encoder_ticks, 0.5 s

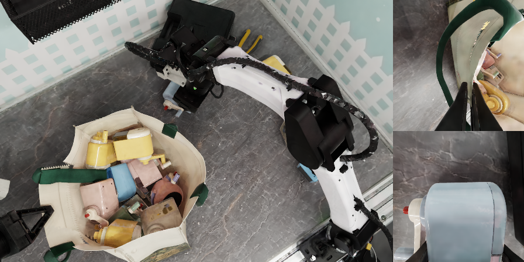R joints 11 134 111 -54 -6 -16, 492 -185 47, 20 15 -97, 48 -88 -4, 60. L joints 5 100 81 -58 51 9, 370 213 187, 22 -75 -62, -25 -66 71, 4. Camera 160 1 820, 29 -18 -94, -53 -85 0
2176,3571,3312,1439,1981,1864,60,2107,3189,2968,1391,2633,2154,4

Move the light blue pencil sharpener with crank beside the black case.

2173,3571,3290,1506,1967,1853,77,2107,3189,2965,1384,2641,2141,0
